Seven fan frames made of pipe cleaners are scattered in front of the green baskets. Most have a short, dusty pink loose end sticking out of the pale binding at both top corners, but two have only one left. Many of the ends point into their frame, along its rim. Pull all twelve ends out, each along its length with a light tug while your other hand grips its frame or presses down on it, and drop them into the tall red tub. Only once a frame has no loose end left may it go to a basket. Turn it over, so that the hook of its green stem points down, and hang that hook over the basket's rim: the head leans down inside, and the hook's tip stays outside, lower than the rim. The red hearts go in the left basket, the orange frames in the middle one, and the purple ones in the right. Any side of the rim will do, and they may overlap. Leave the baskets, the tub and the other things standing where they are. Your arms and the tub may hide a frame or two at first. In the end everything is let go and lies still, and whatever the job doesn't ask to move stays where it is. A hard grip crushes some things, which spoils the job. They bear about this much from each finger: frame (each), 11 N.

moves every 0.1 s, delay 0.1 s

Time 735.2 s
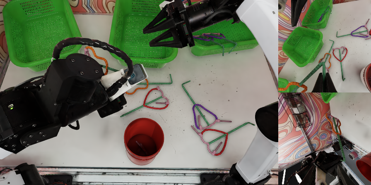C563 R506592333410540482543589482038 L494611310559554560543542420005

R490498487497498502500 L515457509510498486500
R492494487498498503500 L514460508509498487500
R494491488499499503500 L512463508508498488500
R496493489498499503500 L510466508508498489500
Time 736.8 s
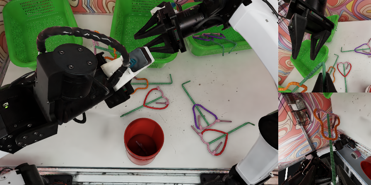C563 R501593329409537480541589480038 L500597313565538565550543425005

L502492502502499497500
R500502500
hold
L499503499
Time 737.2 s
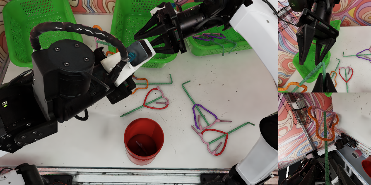C563 R501592328409536479540589480038 L501593314566533567552543427005

L499504499
L499504499
L499504499
L499504499
L499504499
L499504499
L500504499
L500504499
L499503500
L499503500
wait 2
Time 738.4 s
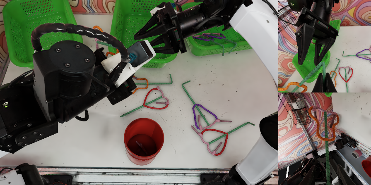C563 R501592328409536479540589480038 L501594313566534567552543426005

hold
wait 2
R495504500501499500500
R491507500501498501500
R487509499501497501500
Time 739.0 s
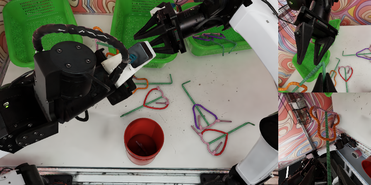C563 R500593328409536479540589480038 L501594313566534567552543426005

R486509500
R490506501
R491506502
R492506502
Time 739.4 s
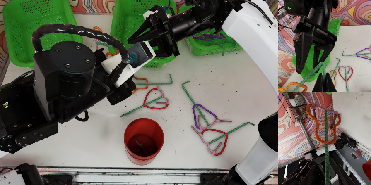C563 R497595327410536476540590482038 L501594313566534567552543426005

R492504502
R492504501
R492503501
R493504501
